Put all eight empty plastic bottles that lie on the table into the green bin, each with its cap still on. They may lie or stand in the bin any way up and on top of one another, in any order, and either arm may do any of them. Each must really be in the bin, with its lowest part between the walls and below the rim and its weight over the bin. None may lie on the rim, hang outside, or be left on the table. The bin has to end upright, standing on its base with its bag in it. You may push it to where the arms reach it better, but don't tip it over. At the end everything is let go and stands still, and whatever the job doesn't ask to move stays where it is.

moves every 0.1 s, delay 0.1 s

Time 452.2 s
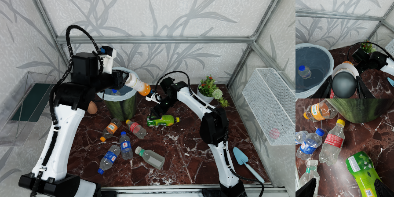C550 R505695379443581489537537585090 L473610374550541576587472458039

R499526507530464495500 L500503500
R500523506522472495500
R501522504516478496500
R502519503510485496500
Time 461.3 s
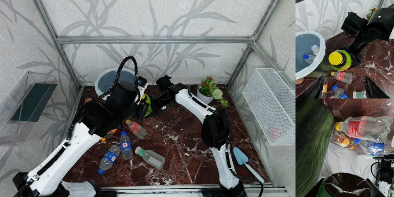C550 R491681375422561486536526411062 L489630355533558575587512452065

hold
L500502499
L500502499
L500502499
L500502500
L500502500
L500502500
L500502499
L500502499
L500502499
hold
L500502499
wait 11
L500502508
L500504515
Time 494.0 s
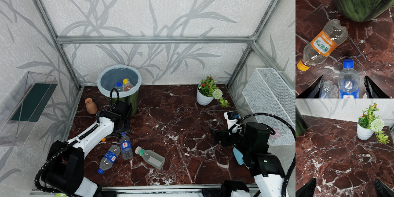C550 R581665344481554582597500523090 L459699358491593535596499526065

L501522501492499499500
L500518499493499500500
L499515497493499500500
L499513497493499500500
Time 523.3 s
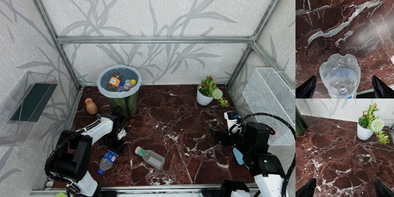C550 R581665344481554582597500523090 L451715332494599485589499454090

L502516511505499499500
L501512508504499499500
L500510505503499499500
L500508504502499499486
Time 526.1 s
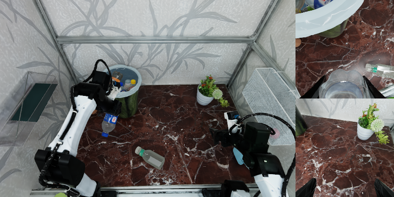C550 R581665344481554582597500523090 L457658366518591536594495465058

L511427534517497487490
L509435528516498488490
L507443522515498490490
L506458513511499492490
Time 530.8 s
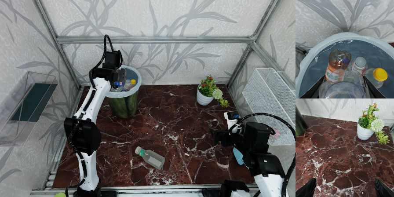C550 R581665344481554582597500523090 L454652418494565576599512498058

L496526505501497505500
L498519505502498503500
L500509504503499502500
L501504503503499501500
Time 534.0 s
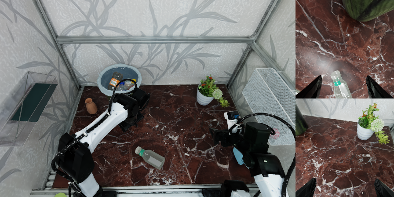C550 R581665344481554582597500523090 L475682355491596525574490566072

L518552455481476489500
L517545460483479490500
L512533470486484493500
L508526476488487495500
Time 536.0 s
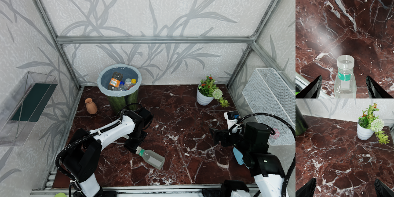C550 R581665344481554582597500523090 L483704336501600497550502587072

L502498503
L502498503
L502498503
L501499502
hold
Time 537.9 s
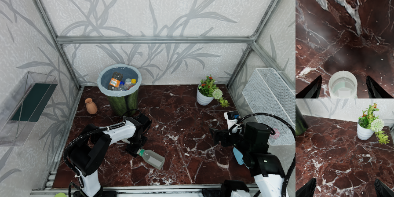C550 R581665344481554582597500523090 L484719336508600495552501585069

L499505498500501499492
L499505497
L498504497499500500476
L498504497499500500476
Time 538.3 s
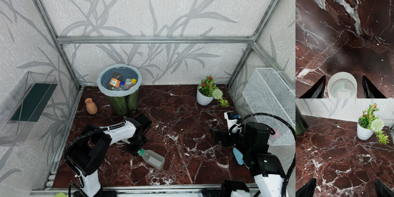C550 R581665344481554582597500523090 L484720336508600495552500585053

L499503498500500500487
L499502498
L498502499500500500461
L498501499500500500461
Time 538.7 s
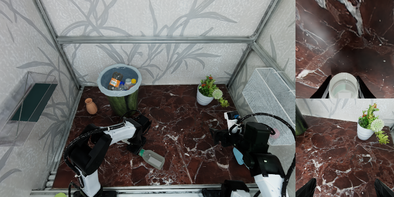C550 R581665344481554582597500523090 L484720336509599495552500585039

L498490499500501501461
L498478500
L497457507507506501490
L496437516514511501490
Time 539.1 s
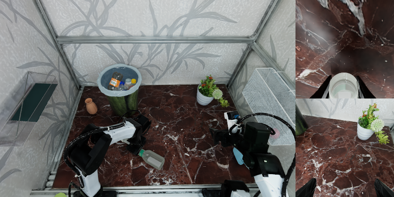C550 R581665344481554582597500523090 L484719336508599493553501585039

L495419531522515500490
L493411539525517501490
L489413544525517503490
L485417546525517505490
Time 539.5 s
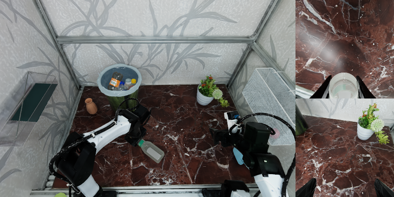C550 R581665344481554582597500523090 L484698345511599512563484576039

L483419548526517506490
L484417548527518506490
L485414550528518505490
L486412551530517505490
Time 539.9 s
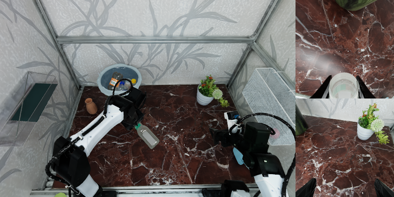C550 R581665344481554582597500523090 L481676359511594532575471560039

L487413552530517505490
L488416552530517506490
L489419553530516506490
L491421553530516506490
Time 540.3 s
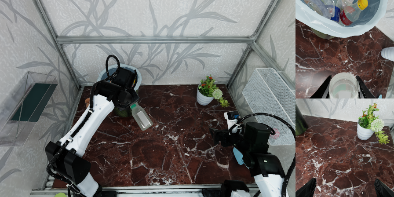C550 R581665344481554582597500523090 L477653373515584552582460541039

L494428547528515505490
L497431542527514504490
L501444531522512502490
L503451525520509501490
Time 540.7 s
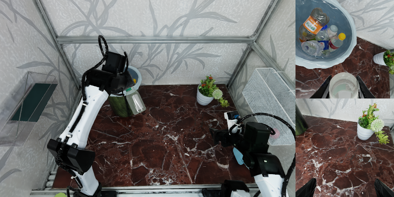C550 R581665344481554582597500523090 L473634388518571568589459519039

L504460518517507500490
L504465515515505499490
L503467513513503498490
L503468512513502497490
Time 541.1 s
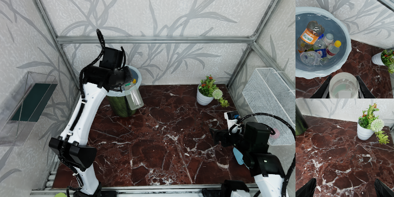C550 R581665344481554582597500523090 L472630391521567571591460511039

L503470511512502497490
L503473509511501497490
L502473509511501496490
L502472509511501496490
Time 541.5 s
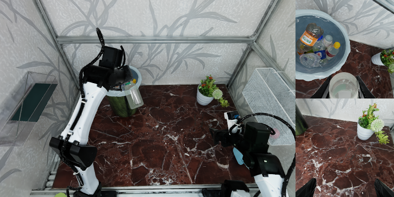C550 R581665344481554582597500523090 L473629391521566572591460510039

L502474508510501497490
L502478506509500497490
L502488504506500498490
L501496502
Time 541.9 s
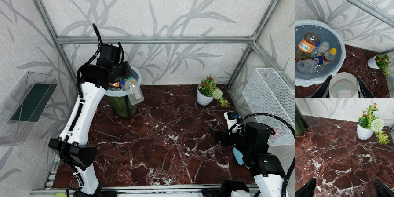C550 R581665344481554582597500523090 L473623394523560577590457506039

hold
L500500497
L500501497
L500500496
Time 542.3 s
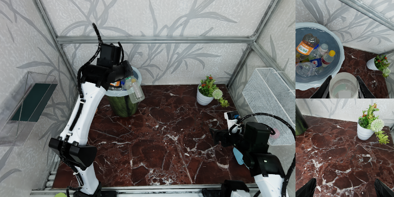C550 R581665344481554582597500523090 L473623395524558578590457505039

L499497496
L499495497
L498495497
L499497497
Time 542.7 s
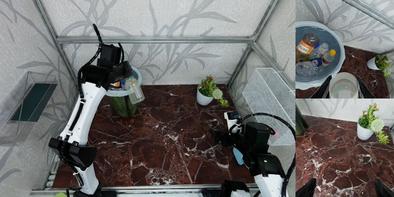C550 R581665344481554582597500523090 L473624394524559577590457505039

L499498498
hold
hold
L500503501
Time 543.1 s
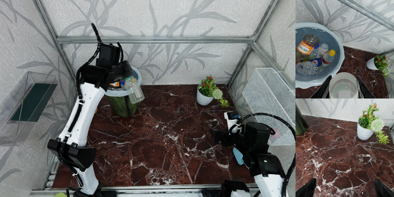C550 R581665344481554582597500523090 L473622394524558578590456505039

L500503501
L494500507500498498507
L487497513501496496500
L475491526504493492500
L465486538507491488500
L458487551509490485500
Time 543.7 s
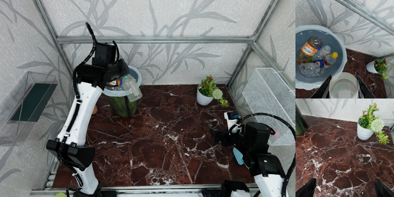C550 R581665344481554582597500523090 L467620396521555580588453509039

L456494559509492483500
L463508562507497486500
L470517562506501488500
L484528557503506493500
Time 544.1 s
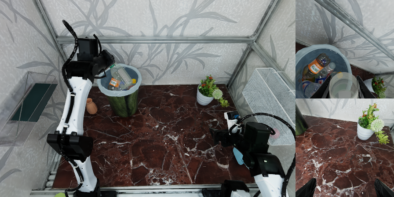C550 R581665344481554582597500523090 L449619411517547587579441517039

L493535552501509495500
L506544542497509498500
L515551533493508500500
L519554522491505501500
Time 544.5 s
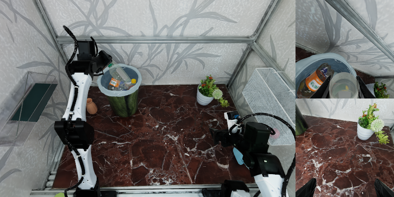C550 R581665344481554582597500523090 L445632425522549585576437516039

L520554514489504501500
L516549508492503501500
L510547507494502501500
L503542506496501500500
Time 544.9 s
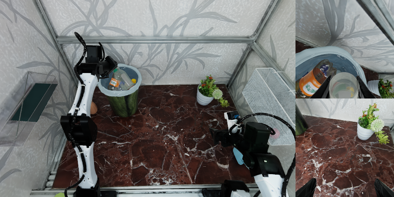C550 R581665344481554582597500523090 L450646429525556579577439520039

L501523505
L501506504504501501500
L501497503505501501500
L501492501505501501500
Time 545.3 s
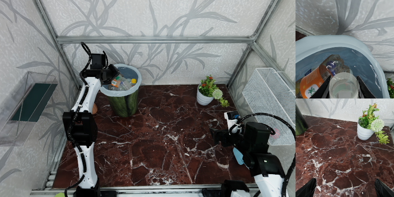C550 R581665344481554582597500523090 L450658429525561575576440523039

L501493501504501501500
L501493501504501501500
L501493501503501501500
L501493500503501501515
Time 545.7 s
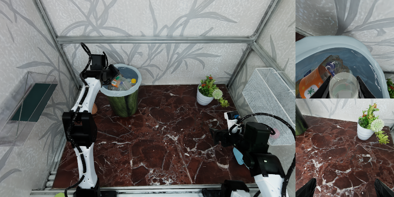C550 R581665344481554582597500523090 L450658430525559576576439522039

L501493500503501501515
L500493500503501501510
L501493500
L501486500
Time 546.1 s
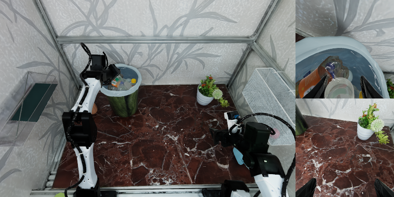C550 R581665344481554582597500523090 L450658430525558577576439521053

L500480499
L500471499
L500469499
L500481488498499507500
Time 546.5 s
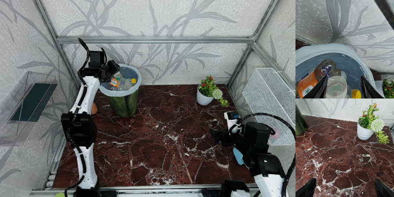C550 R581665344481554582597500523090 L450647430525553581577438517053

L499502479494498512500
L500518457487499517500
L502506439487501519500
L501488425489504519537
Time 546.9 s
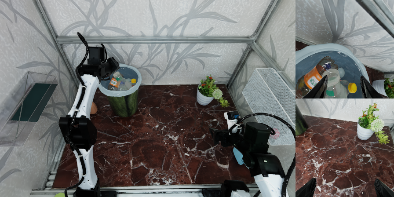C550 R581665344481554582597500523090 L451643423520557580583447518053

L500479420490506519537
L499488429489506516520
L499504440487505514500
L499521457485503512500
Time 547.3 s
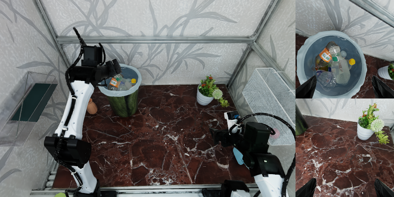C550 R581665344481554582597500523090 L453629400515560578591460513089

L499527470485502509500
L499525480487501507500
L498521485489501505500
L498517489492500504500
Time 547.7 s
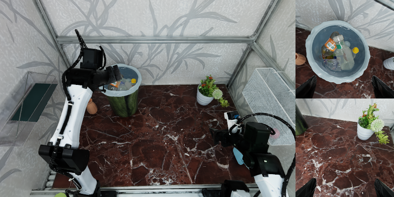C550 R581665344481554582597500523090 L453630391512566574594468513089

L498514492493500503500
L499513495494500502500
L499513497494500502500
L499513497494500501500
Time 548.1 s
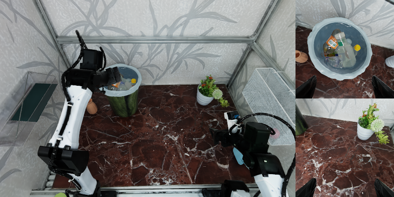C550 R581665344481554582597500523090 L453631389512568572594470513089

L499513497494500501500
L500511498495499501500
L500509500496499501500
L500507502
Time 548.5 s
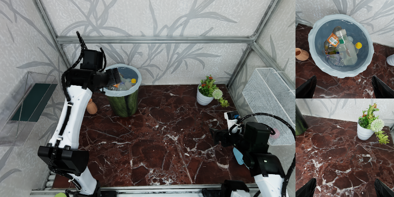C550 R581665344481554582597500523090 L452633388511571570595471514089

L501505503
L501504504
L501503504
L500501502
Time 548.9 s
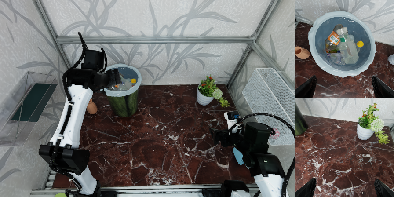C550 R581665344481554582597500523090 L452634388510572568595472515089

hold
L500498501
L500498501
hold
hold
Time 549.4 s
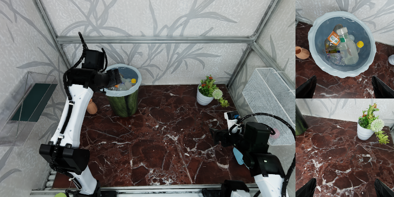C550 R581665344481554582597500523090 L452634388510572568595472515089

hold
hold
hold
hold
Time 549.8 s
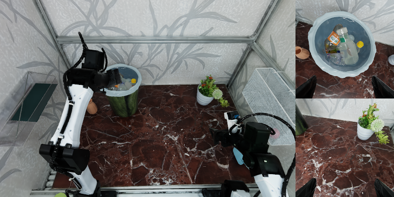C550 R581665344481554582597500523090 L452634388510572569595472515089

hold
hold
hold
hold
